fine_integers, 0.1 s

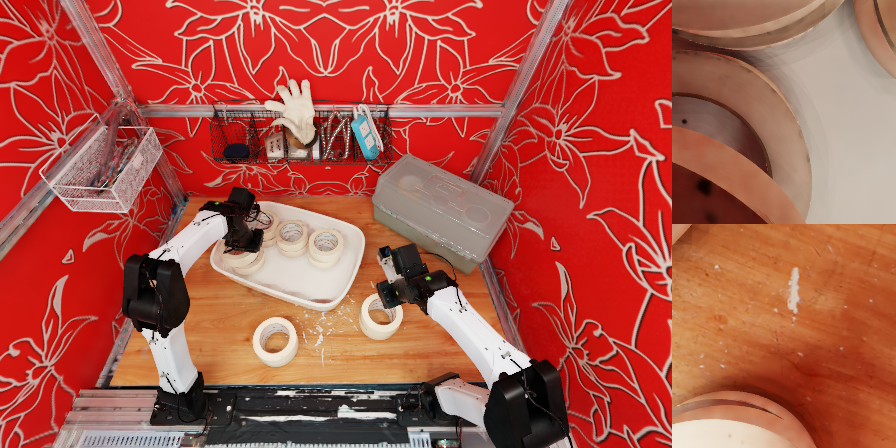R 268 -201 120, 44 18 -88, 38 -93 0, 49. L 421 210 110, 27 -5 -96, -15 -99 1, 24. Camera -133 -54 880, 65 0 -76, 0 -100 0
26845,-20116,11952,-29064,-5728,-7279,4920,42142,20985,10984,30716,-2326,4348,2406

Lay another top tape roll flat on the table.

30363,-14217,15645,-28356,-6349,-8169,5002,37249,25256,16225,30297,-2996,5850,1086
